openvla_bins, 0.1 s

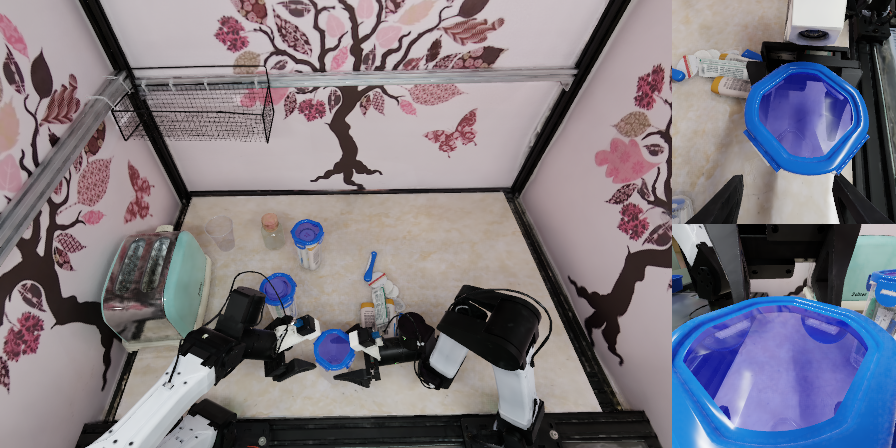R 4 303 783, -98 17 6, -9 -76 64, 75. L -61 271 747, 76 30 58, 19 74 -64, 67. Camera 875, -1 -64 -77

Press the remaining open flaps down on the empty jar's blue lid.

128 128 128 128 128 128 178 124 127 128 129 132 122 188
